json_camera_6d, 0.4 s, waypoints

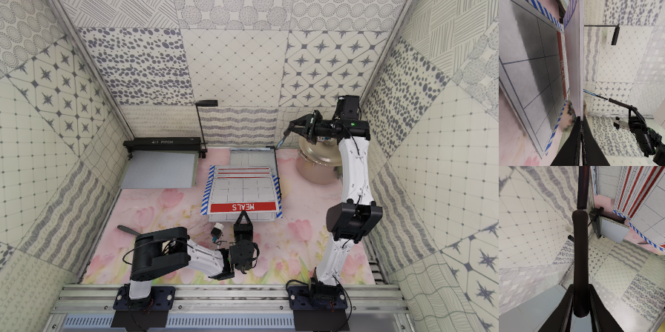R 156 -142 758, -80 -17 57, -27 96 -9, 22. L -22 184 805, -2 -74 67, -1 -67 -74, 2. Camera 888, 1 -64 -77
{"right": {"position": [0.156, -0.142, 0.758], "rotation": [0.532, 0.224, 0.816, -0.268, 0.959, -0.089], "gripper": 0.022}, "left": {"position": [-0.022, 0.184, 0.805], "rotation": [-1.000, 0.020, -0.005, -0.010, -0.668, -0.744], "gripper": 0.002}}

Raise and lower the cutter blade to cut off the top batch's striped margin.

{"right": {"position": [0.156, -0.142, 0.758], "rotation": [0.531, 0.224, 0.817, -0.267, 0.959, -0.089], "gripper": 0.017}, "left": {"position": [-0.024, 0.145, 0.791], "rotation": [-0.964, -0.163, -0.212, 0.267, -0.632, -0.728], "gripper": 0.000}}
